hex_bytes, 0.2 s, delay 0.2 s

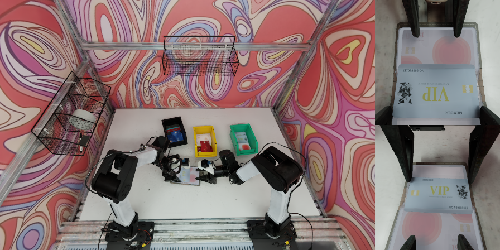R 54 857 379, -91 41 5, 6 1 100, 42. L -42 854 389, 60 80 -6, -9 0 -100, 85. Camera 878, 0 77 64, 100 0 0

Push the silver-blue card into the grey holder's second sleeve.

7FC8018087E77FF7FA85B800800800800800800233
